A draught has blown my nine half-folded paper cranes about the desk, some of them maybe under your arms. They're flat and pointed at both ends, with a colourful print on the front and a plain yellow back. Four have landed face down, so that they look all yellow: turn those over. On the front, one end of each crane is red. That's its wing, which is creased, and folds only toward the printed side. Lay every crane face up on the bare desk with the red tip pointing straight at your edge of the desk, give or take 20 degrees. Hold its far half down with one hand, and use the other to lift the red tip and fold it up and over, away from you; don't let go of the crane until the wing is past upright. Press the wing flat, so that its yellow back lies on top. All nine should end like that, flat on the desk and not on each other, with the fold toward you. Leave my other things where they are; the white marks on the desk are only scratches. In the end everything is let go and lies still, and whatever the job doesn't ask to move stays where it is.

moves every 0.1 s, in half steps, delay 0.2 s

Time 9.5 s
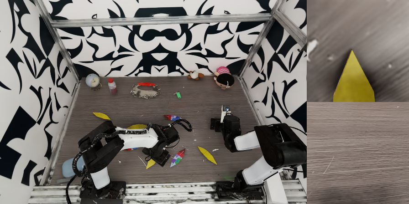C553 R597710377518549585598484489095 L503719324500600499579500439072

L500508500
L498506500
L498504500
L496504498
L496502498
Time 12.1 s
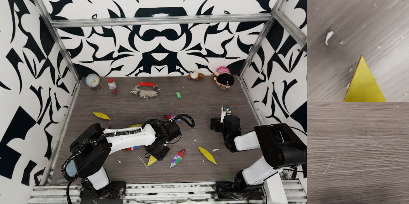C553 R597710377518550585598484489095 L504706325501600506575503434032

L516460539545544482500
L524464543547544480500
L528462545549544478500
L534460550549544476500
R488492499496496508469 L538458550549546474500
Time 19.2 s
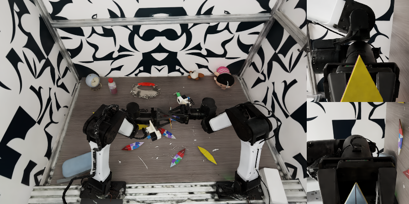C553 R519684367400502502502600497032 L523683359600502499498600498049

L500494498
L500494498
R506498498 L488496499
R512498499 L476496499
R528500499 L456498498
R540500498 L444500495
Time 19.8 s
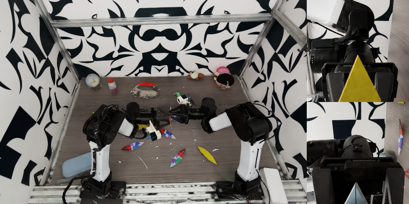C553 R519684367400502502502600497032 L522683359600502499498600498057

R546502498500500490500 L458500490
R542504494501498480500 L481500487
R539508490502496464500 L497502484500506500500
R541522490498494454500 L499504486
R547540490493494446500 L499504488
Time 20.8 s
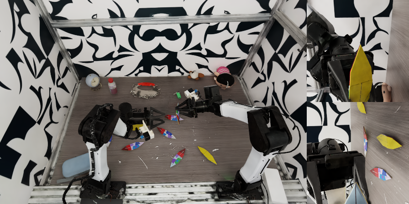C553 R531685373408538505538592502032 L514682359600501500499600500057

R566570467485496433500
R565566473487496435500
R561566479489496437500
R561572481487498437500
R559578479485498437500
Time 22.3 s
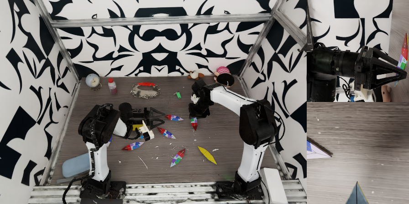C553 R557709375490599506599510503032 L514682359600501500499600500057

R527542475487504483500
R521532475488504489500 L502500504494496506500
R517528475486502491500 L506502508487492511500
R515530473486502491500 L509506516479484521500
R515530471486502493500 L513516521471478529500
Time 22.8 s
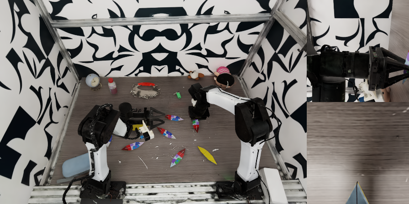C553 R559713376498600506600502503032 L514681359600503500498600498057

R513534473486502493500 L515528527464474534500
R509532478490502496500 L514534533462472538500
R505524488494502498500 L514538535462472540500
R502518494 L513540531462470540500
R500514500 L511540529462470540500
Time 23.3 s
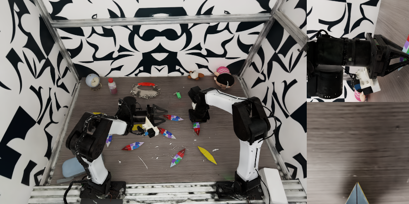C553 R561718372501600500600499502032 L517681363597520512483596480057

R500512502 L507536526464472540500
R500508500500500500517 L507532528464472540500
R500506498500500500517 L507528528464472538500
R502480498498500500511 L505526524464470538500
R502454498 L505530522462470538500
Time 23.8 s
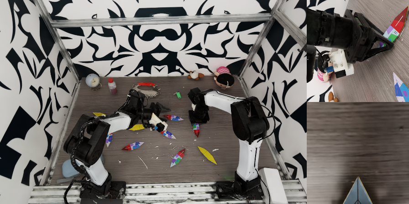C553 R561720372501600500600499502048 L521686368587544520467584457057

R502428498 L503536522460470538500
R500408502 L505544522458470538500
R500402500 L503552520458470540500
R502400496 L501552516458470540500
R522418491502506502500 L501548516458470540500
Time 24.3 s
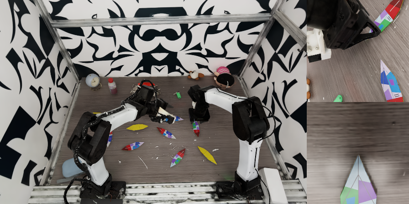C553 R560714373502600499600498502048 L523687372574563523461568438057

R543438488502512502500 L499544516460470540500
R569452485500520500500 L499544514460472538500
R589460486500526500500 L498544508460474538500
R575468487500522500500 L494542502469480531500
R567470487500520502500 L492540498471482529500
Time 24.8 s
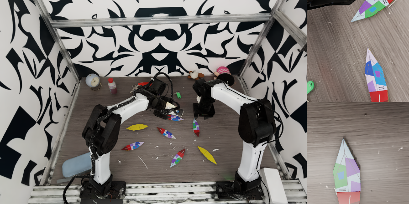C553 R566705373501600500600499496048 L526692377556581519461545419057

R559470489502518502500 L492536496473484527500
R555472487502516502500 L500532502475484525500
R549472488502514502500 L500528500479488521500
R539474490502512502500 L498532498475486525500
R531478489502508502500 L498534500473486525500
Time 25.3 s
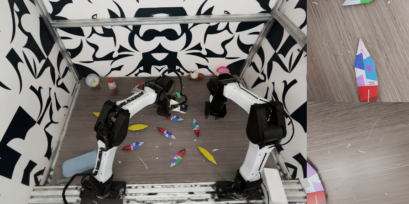C553 R580703372502600499598498481048 L527696379541590512467527410057

R527480487502508502500 L500534502475486525500
R521478489 L494534492477490523500
R512476493 L493534488477490523500
R506478494 L494532490475488523500
R504478494 L496532494475488523500
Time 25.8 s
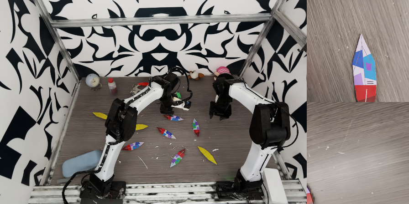C553 R585702371502600498597498476048 L528698381531595505472514405057

R504478494 L494534492477490523500
R504480494 L491534486477490523500
R502488494 L489530481481494519500
R500498496 L487526479483498515500
R498502498 L487524479487500511500
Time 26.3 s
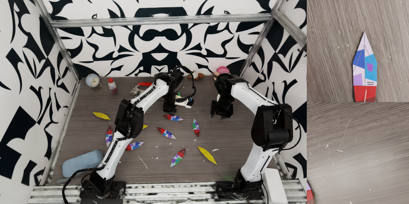C553 R585699371501600501597499476048 L530700384523597499479504402057

L491522486490502510500
L492522490492502508500
L494522492494502508500
L494520492494502506500
L496514494496502504500
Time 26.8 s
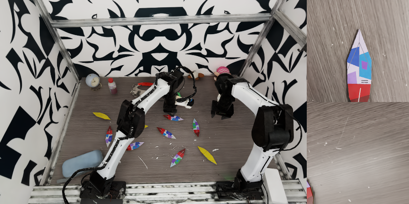C553 R585699371502600500597499476048 L529701383521598497480501402057

L500504496
hold
L502496502
hold
hold
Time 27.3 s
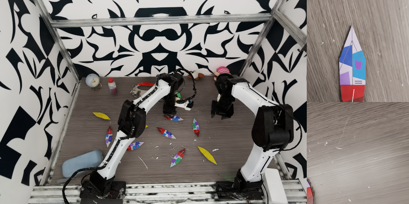C553 R585699371501600500597499476048 L528703382519598494480498402057

hold
hold
L504526506500502500507
L509548512500500500507
L510546510
L508554510
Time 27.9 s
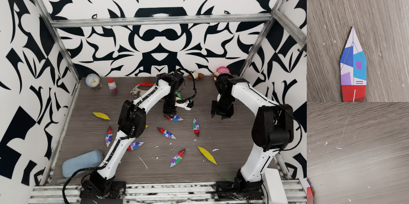C553 R585699371501600500597499476048 L528704382519598494479498402062

L508552508
L508550510
L506540508
L504532504
L502526502
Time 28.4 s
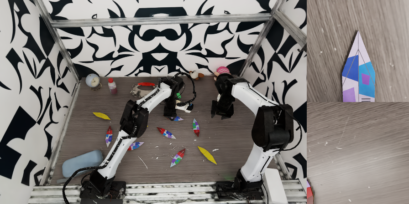C553 R585699371501600500597499476048 L530713384518598493479497402063

L502520502
L500516500
L500512500
L498512498
L498510498
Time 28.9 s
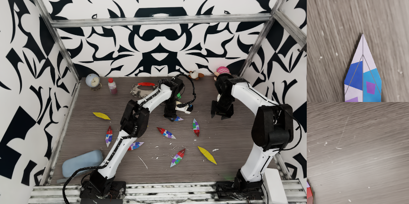C553 R585700371501600500597499476048 L530715384518598494479498402063

L498510498
L498514498
L502514500
L502514502
L502510502
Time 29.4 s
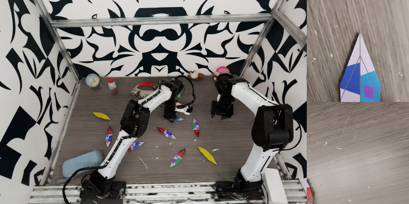C553 R585700371501600500597499476048 L529718384518598493479497402063

L502512502
L502516500
L500512500
L502508500
L500504500
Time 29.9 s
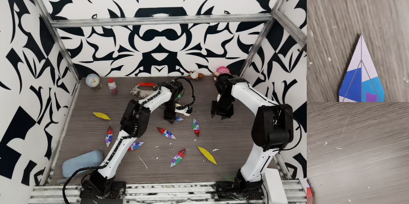C553 R585700371501600500597499476048 L530720384518598494479498402063

L500504498
L500504498
L498504498
L498504498
L498504498498500500495
L500506498498500500495
L498506496498500502491
L498504496498500502493
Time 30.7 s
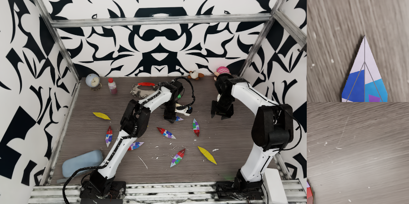C553 R585700371501600500597499476048 L530720384519598495479499402061

L498504496498500502471
L498504494498500502474
L498504494498500502486
L498504494498500502495
L496504496498500502495
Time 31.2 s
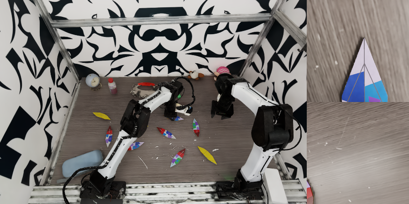C553 R585700371501600500597499476048 L530720385519598495479500402032

L498504496498500502495
L498504496498500502505
L498504496
L498504496
L498504496
L498504496
L498504496
L498504496
L498504496
R527500489500510500500 L498478496
R553500480500518500500 L498452496
R577500470498526500500 L494428492
R588498460500530500500 L496408496
R586490460502530498500 L494394498506500494500
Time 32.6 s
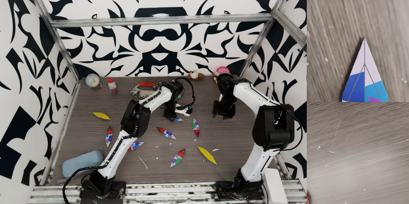C553 R592701370501600498595498469048 L529719383516598491479495402032

R558488469504520498500 L498402504510500492500
R541490476502514498500 L500380506513500489500
R535494478502512500500 L498362506515498489500
R531494477502512500500 L500354508517498487500
R525494479502508500500 L502372510513468489500
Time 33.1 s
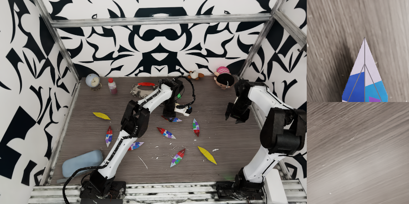C553 R604700366501600499589498455048 L527713379513598486479489403032

R511492484 L500400508504440492500
R501492486 L502424510496402496500
R499494486 L505434514492376498500
R499494486 L507436518490358500500
R499494486 L507436518488350499500
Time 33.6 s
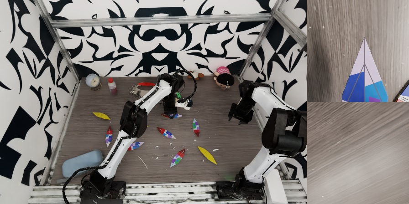C553 R607700365501600499587499451048 L526705379514598487507486401032

R498492490 L507436518488346499500
R500496494 L509436520488344499500
L509436520490354498500
R500502496 L509436520492366498500
L511440525506404498500
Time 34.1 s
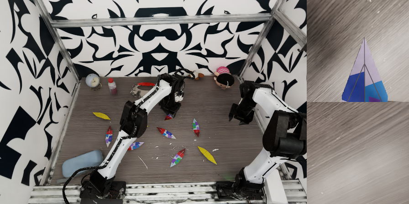C553 R607699364501600500588499452048 L524705378514598487581481445032

L515444527520436499500
L518456533534460504500
L522466537542472508500
L524484545549476512500
L523500555553476512500
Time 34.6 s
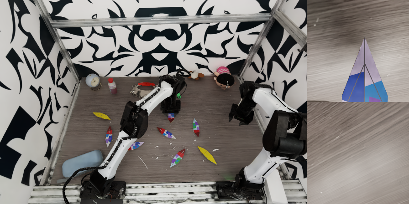C553 R607699363501600500588499452048 L525707378510599491599489490032

L517506557550478508500
L515498559546482502500
L515474559538486496500
L516458553532490491500
R500500500498470500509 L514448549527492489500
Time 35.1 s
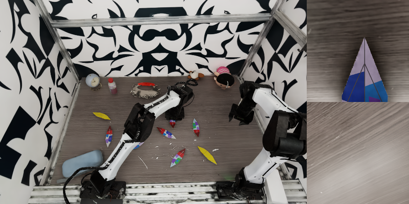C553 R607699363501600500588499452048 L526718379496600507600505497032

R500500500500440500509 L512448541523494489500
R500500500500402500505 L510450537520496491500
R500500502500376500500 L510450535520496491500
R500500502500358500500 L509472528518498491500
R500500502500348500500 L509494522514498493500
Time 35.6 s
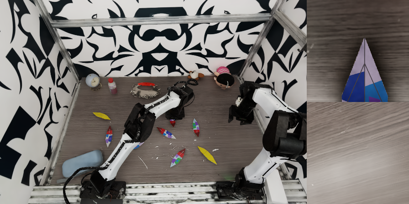C553 R607699363501600500599499486056 L527718381496599512600504500032

R500500502500344500500 L505510514508498494500
R500500504502342500500 L504522510
R500500504502354500500 L502524506
R500500504502366498500 L502522502
R480500493500398498500 L502520502
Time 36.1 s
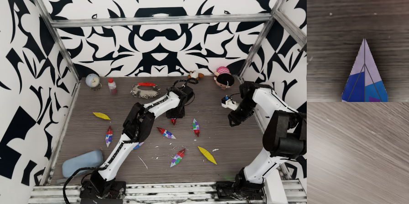C553 R607699363499600500572501569056 L528718384499598518600501501032

R459500480500424498500 L500520500
R435500467500440498500 L498516500500500500516
R422498460502448500500 L498516498500502502516
R429498467502456500500 L498512498500502502511
R429500467502460500500 L498488500
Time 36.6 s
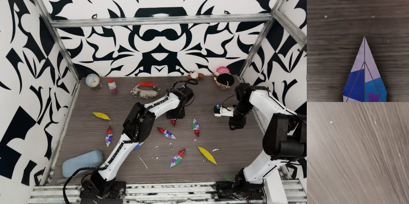C553 R600700359499600499533501594056 L528719384499598519600500501042

R426502465502462500500 L498470502
R428502465500464500500 L498460500
R428500465500464500500 L502442502
R428502463500464500500 L500434500
R432504461500468500500 L498434498
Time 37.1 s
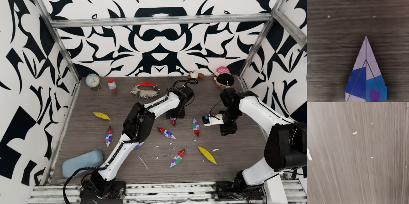C553 R584699351499600500504500600056 L528716384499598519600500501047

R430504459500466500500 L494438496
R428502461500466500500 L492446492
R430502463500468500500 L490452492
R428504461500468500500 L472464489496498504500
R428504459500468498500 L451478484496494504500
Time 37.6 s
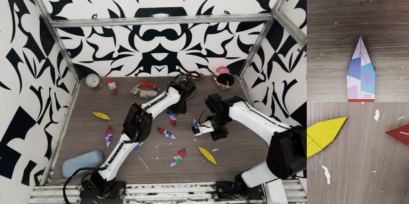C553 R569699343499600500479500598056 L529704385501598521600499501047

R434504461500470498500 L443484481496492504500
R434502463500472498500 L428478489500488500500
R436502465500474500500 L426474499506484494500
R432502465500472500500 L416482496506482494500
R451502480500482498500 L446486503506488494500
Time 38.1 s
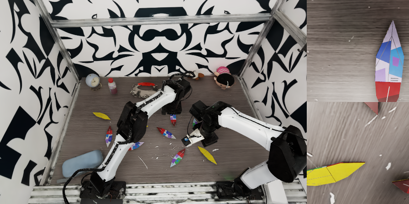C553 R557699336499600499459500591056 L519703381496599516600503505047

R447502484500482498500 L450486506506488494500
R441502479500480498500 L444490501506488496500
R429502473500474498500 L426494489502486498500
R445502477500480498500 L440488497504488498500
R455504482500484498500 L450486502506488496500
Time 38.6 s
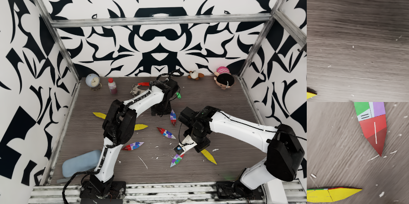C553 R546699330499600499443500582056 L505702378495598517599502514047

R461504484500486498500 L460490500504490496500
R457504484500484498500 L456496494502492498500
R459504484500484498500 L458494498502492498500
R467504488500488498500 L466494498502494498500
R476504493500492498500 L478494499
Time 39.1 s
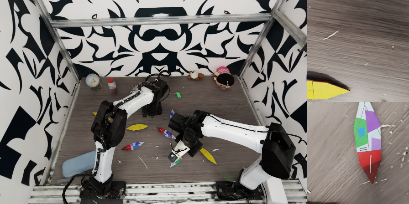C553 R538699325499600499433500575056 L494701377494598517598502521047

R478504493500492498500 L482496499502498498500
R478504493500492498500 L482498497
R476504493500490498500 L478498497500496498500
R476504493500490498500 L478496499
R478504493500490498500 L480496499
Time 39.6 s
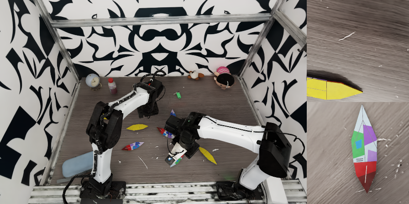C553 R534698323498600499430499571056 L489700376494598518597501525047

R482504493500492498500 L484496497
R486504495500494498500 L490498498
R488506497 L496498498
R490506500
R490506500
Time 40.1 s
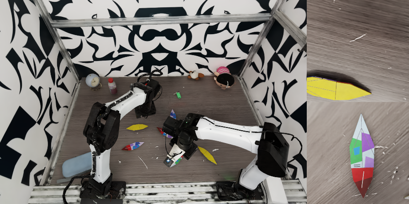C553 R532698322498600499428499569056 L487700376494598518596501527047

R492504500
R496502500
hold
hold
hold
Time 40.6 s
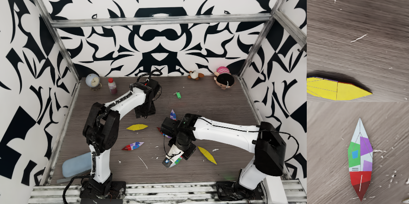C553 R531699322499600499426500568056 L486700376494598518597501526047

hold
hold
hold
hold
R496528498500500500516
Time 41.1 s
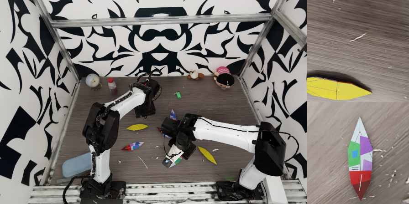C553 R531699322499600499426500568056 L487700376495598518597500525047

R490558498500498500516
R490580496500498498508
R494584496
R492568500
R492550504
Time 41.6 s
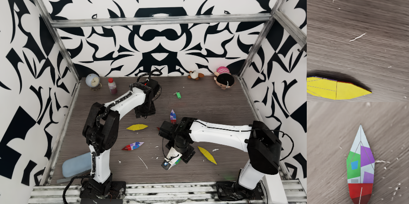C553 R530707321501600498425502567072 L487700376495598518597500525047

R496542504
R500532500
R504522498
R504514498
R506512498
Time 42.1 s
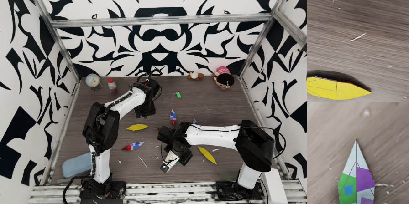C553 R529715322500600499425500566072 L487700376495598518597500525047

R508512496
R508510496
R506508498
R502512500
R502516500
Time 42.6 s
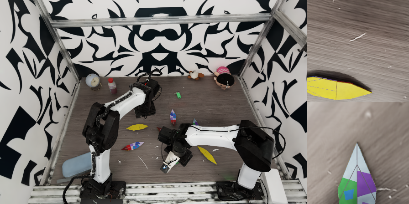C553 R529716322500600499425500566072 L487700376495598518597500525047

R502514500
R500514500
R498514502
R498514502
R500512500
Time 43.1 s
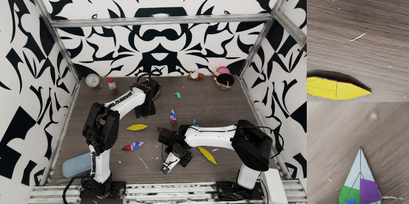C553 R530719321500600499425501566072 L487700376495598518597500525047

R500510502
R500508502
R500504502
R500504500
hold
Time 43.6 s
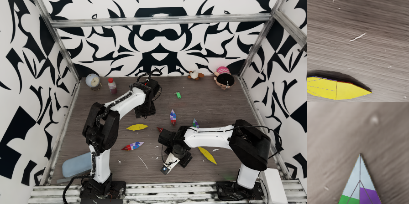C553 R530721321500600499425500566072 L487700376495598518597500525048

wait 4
R500502500500500500460
R500502502500500500460
R502502500498500500474
R504502498498500500494
R504502498498500500495
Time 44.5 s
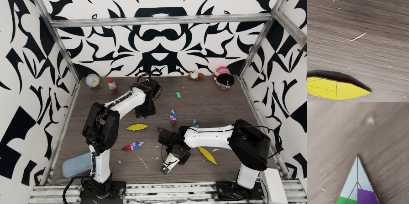C553 R529721322499600500425500566033 L487700376495598518597500525048

R502502498498500500495
R502502498498500500505
R502502498
R502502496
R502502496
R502502496
R502502496
R502502496
R502502496
R502502496
R502476496
R502450496
R500420498
R494392500
R488394505504500506500
R492424502502532506500
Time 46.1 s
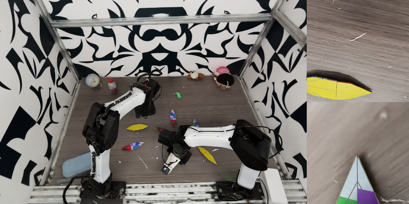C553 R530716321502600498425502566032 L487700376495598518597500525048

R502456498500562502500
R502472498500600502500
R494472502502626504500
R490472504504644504500
R488472503506652504500
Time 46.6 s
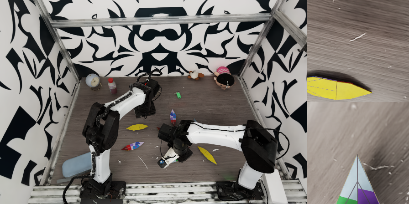C553 R530710321502600499453502588032 L487700376495598518597500525048

R488472505506658506500
R486472507508660506500
R484472507508648506500
R484472507508636506500
R491470532506604508500
